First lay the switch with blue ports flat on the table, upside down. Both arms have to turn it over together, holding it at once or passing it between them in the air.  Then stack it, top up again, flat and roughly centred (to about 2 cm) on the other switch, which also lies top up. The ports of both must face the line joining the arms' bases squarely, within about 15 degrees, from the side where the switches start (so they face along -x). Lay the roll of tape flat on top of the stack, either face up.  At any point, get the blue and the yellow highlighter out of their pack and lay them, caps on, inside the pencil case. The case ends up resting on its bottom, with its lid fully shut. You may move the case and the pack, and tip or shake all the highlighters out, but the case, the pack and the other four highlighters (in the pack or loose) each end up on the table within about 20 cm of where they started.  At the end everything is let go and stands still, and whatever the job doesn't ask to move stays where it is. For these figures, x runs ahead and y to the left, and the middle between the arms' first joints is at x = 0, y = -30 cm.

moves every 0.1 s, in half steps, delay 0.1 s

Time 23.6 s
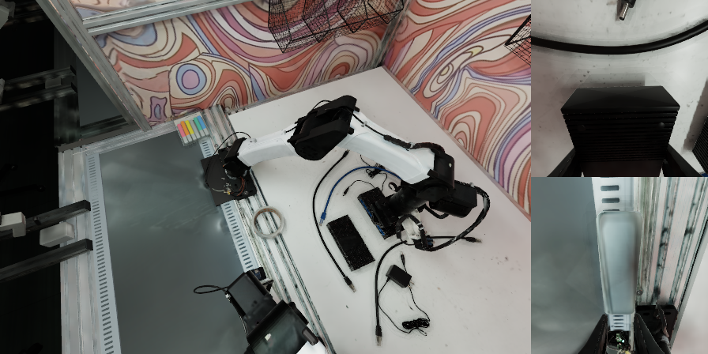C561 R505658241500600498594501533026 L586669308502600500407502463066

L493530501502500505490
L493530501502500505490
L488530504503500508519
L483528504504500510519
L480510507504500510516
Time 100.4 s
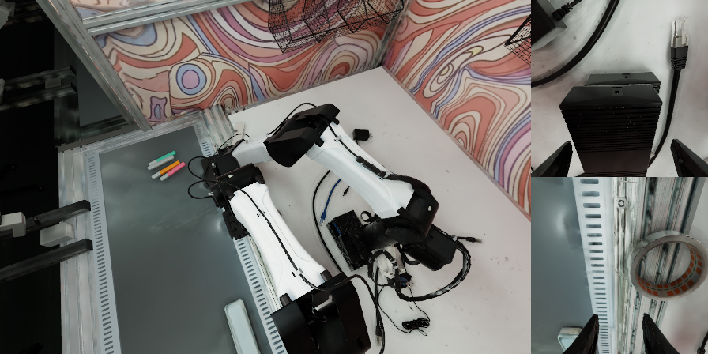C561 R490657296500600498591501541042 L562661287498600502407499462090

R517572533506436500500 L483416623478468485500
R523594522501438498500 L483434646477460482500
R519584507497458497500 L477460655479454483500
R510566497496476499500 L478472653479452483500
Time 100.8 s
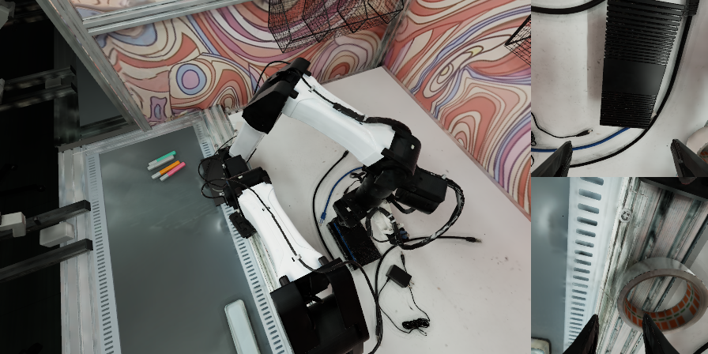C561 R494669300500600498578501562042 L556650312503600495417500444090

R503536493498488499500 L481480650480448481500
R501518492498492499500 L481482650481444477500
R501510492498494499500 L478488646484442476500
R502508490 L478492642486442477500
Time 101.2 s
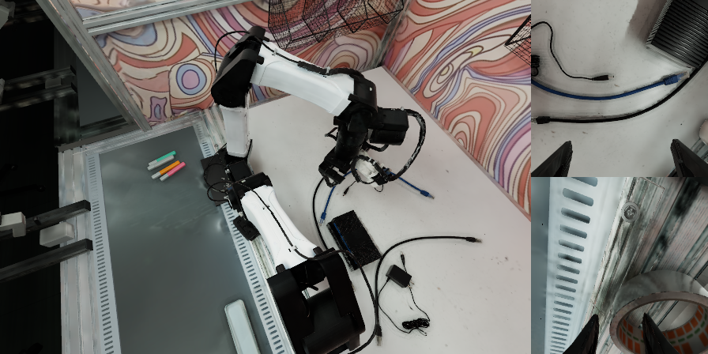C561 R494672300500600498576502565042 L550649340512599491440500420090

R502508490 L484496610490454481500
R502508490 L490498580493466484500
R502508490498496499460 L499498536496484490500
R502508490498496499460 L504494510496496490500
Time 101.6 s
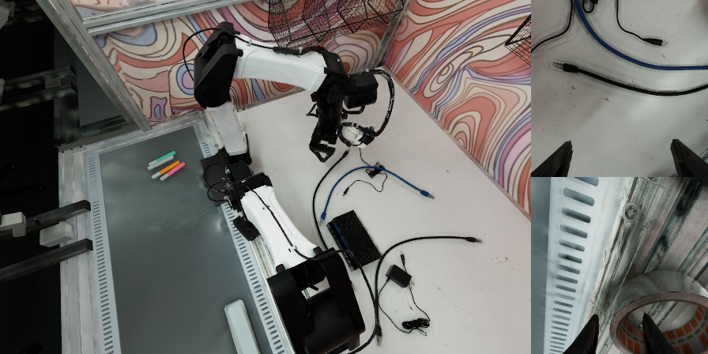C561 R494673299500600497575502566020 L546650356518598492461500408090

R500504494498498499481 L509492499496500490500
R502504494501498498492 L509492499497500490500
R501504496501498498492 L507492499497500490500
R501504496501500498492 L507490499497500492500
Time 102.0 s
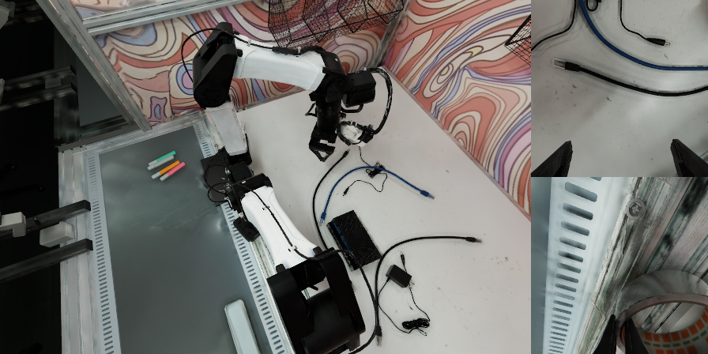C561 R494673299500600498575502566010 L546650356519598491461499408090

R504504495497500497492 L504492500499500493500
R507504492 L504496500
R509494488495500496492
R510486485493500495491
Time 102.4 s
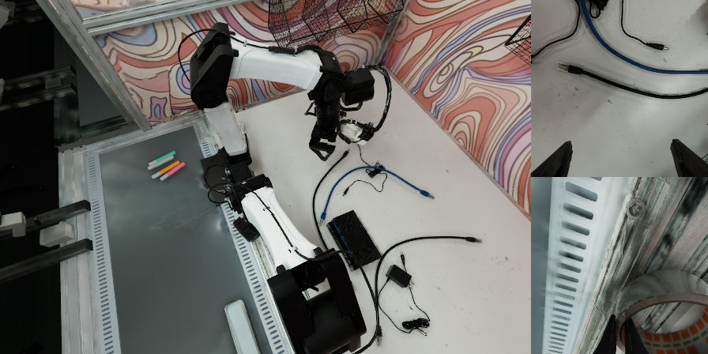C561 R494673299500600498575502566010 L547649356523597491461500408090

R508464486493500495491
R507442488495500496492
R503434497498500499492
R495430513506500502492
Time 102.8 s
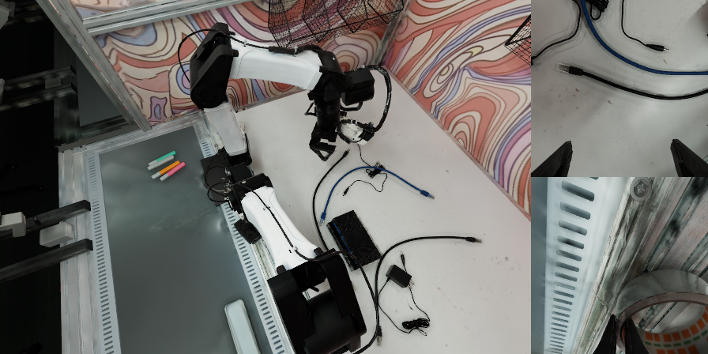C561 R496671297502600494575503567010 L547649356523597490461500408090

R504434506507500505491
R516438493507502505492
R548428465505504504491
R574416444505508504491
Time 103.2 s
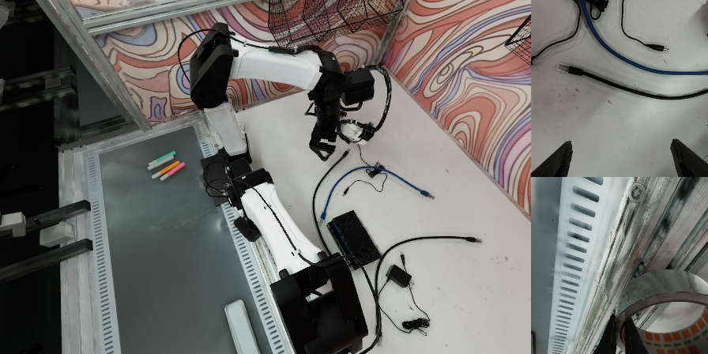C561 R497667296502600494574502567010 L547649356523597490461500408090

R602406429503512503492
R611406426503514503492
R619416433503518503492
R624428438504520501492
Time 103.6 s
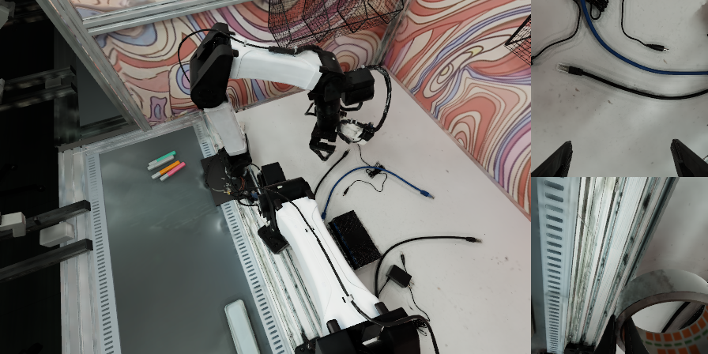C561 R516655285501600495580502560010 L547649356523597490461500408090

R628446459504524501492
R633458475506526502492
R627478501506526502492
R618494517504524500492
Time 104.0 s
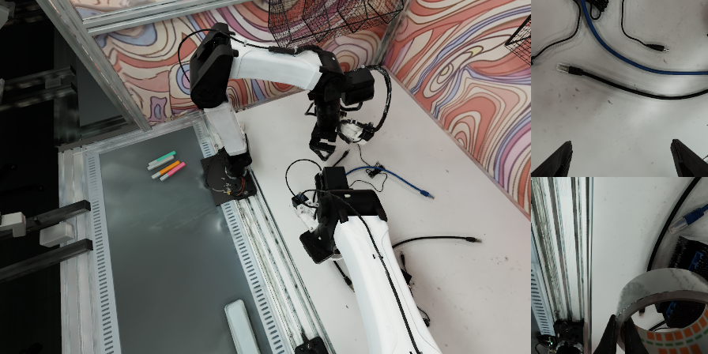C561 R539650281499600497590502544009 L547649356523597490461500408090

R581498524504514501492
R553502530502508501492
R524492531506502500492
R509482527509500499492
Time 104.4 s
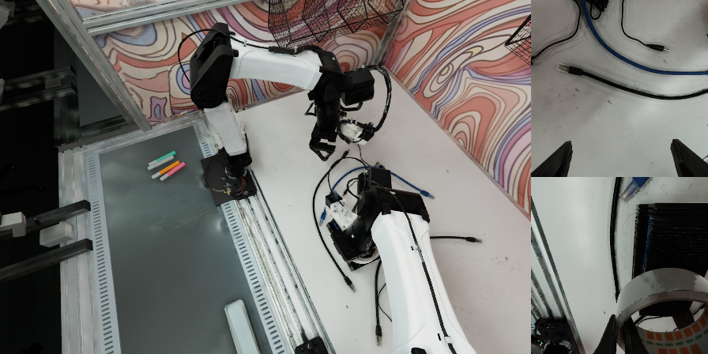C561 R550653282499600494593503537009 L547649356523597490461500408090

R504478523509500499492
R503476520509500499492
R503476520509500499492
R501478520509500499492
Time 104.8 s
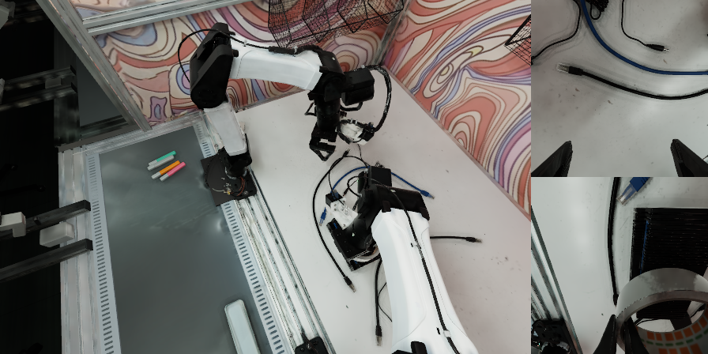C561 R550653283499600495593502538009 L547649356523597490461500408090

R500482515506502500492
R500490506
R500494500
R497498497
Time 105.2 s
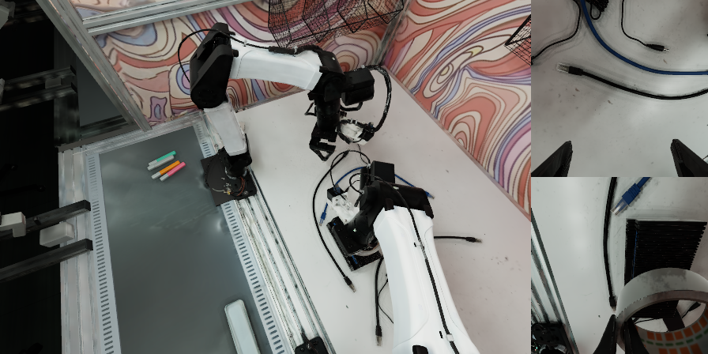C561 R551651285500600498593501538009 L547649356523597490461500408090

R497498497
hold
hold
hold
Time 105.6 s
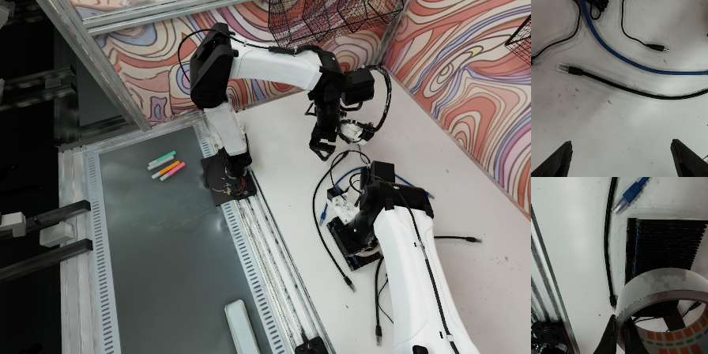C561 R551651285500600497593501538009 L547649356523597490461500408090

hold
R502516516504500500492
R508530533509500499492
R509548536506500500492
R509564532
R505558515499500502492
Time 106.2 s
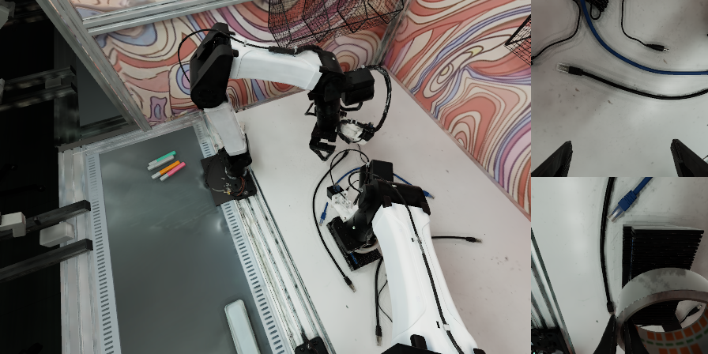C561 R551655288500600499593500537009 L547649356523597490461500408090

R503548499
R501530496497500501492
R500522496
R501516496
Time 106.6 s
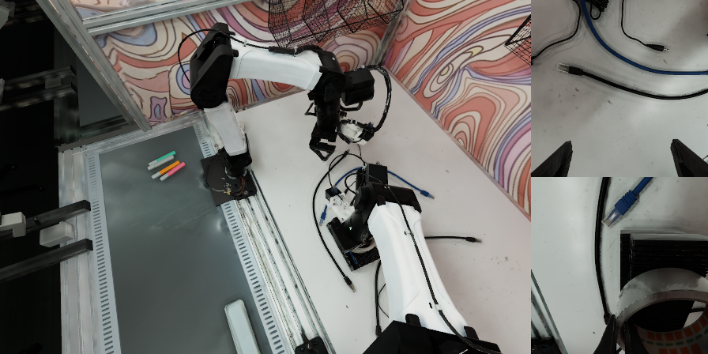C561 R551659288499600498593501537009 L547649356523597490461500408090

R501516496
R500516496
R500516496
R499516491496500500527
R499514487493500501527
R497498481490500503521
R497474481492500503500
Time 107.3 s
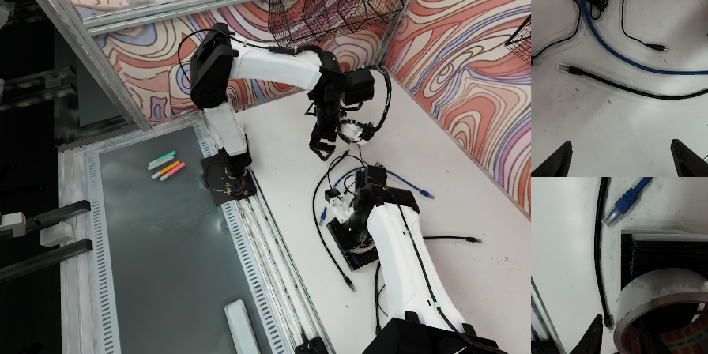C561 R551660288499600497593502537035 L547649356523597491461500408090

R504440484499504502500
R514412493509510504500
R545410475525530503500
R570420448535546503500
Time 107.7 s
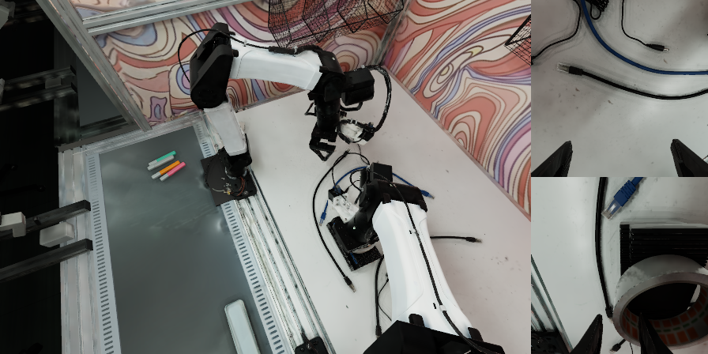C561 R554654287497600498595503532035 L547649356523597491461500408090

R589444411536562501500
R596468394534570501500
R574486413523558501500
R553490437518544499500
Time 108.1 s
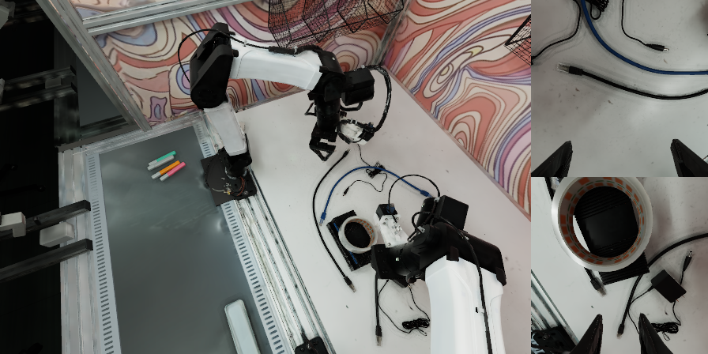C561 R570648268499599513600502494035 L547649356523597491461500408090

R527490476513522499500
R508490497512508498500
R501488507510502497500
R499486508508500497500
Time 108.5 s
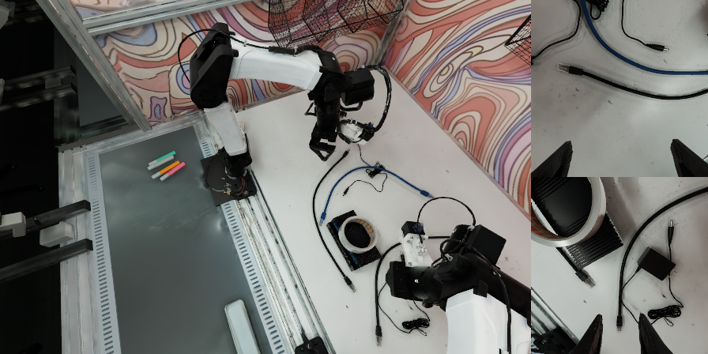C561 R573649264499599515599503486035 L547649356523597491461500408090

R500486506508500497500
R500486506508500497500
R500488506505500498500
R499492504
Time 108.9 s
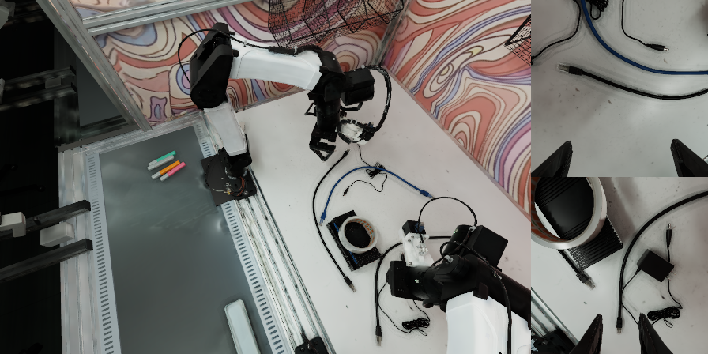C561 R573647265501598518599502486035 L547649356523597491461500408090

hold
hold
hold
hold
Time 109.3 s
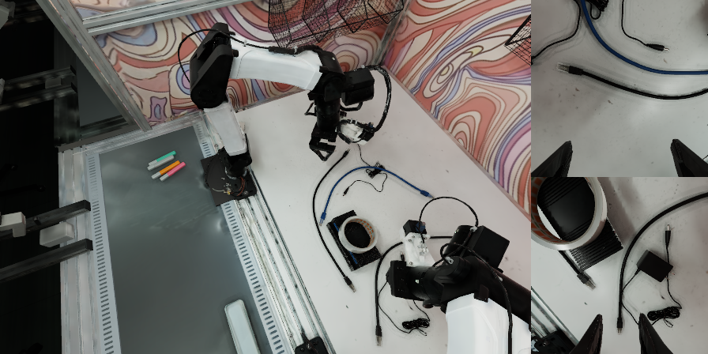C561 R573647265501598518599502486035 L547649356523597491461500408090

hold
hold
hold
hold
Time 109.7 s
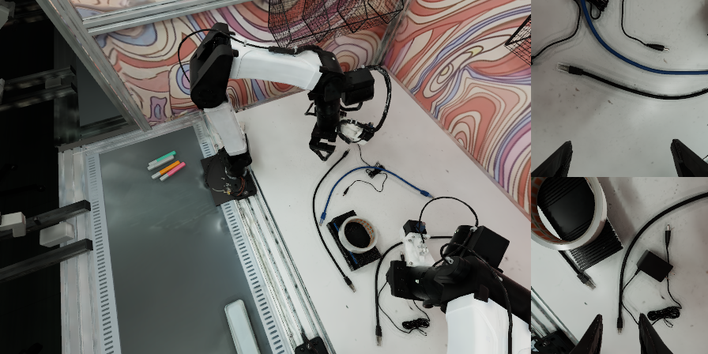C561 R573647265501598518599502486035 L547649356523597491461500408090

hold
hold
hold
hold
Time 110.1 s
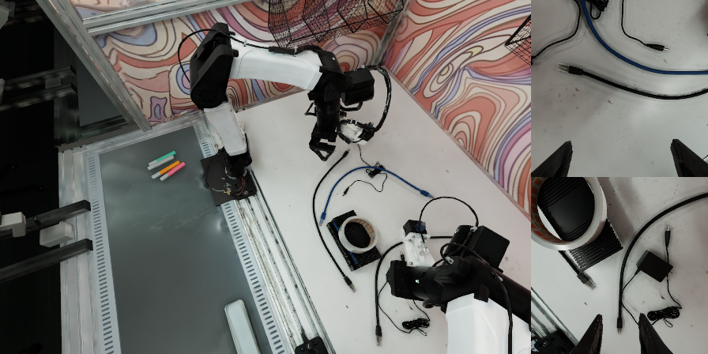C561 R573647265501598518599502486035 L547649356523597491461500408090

done
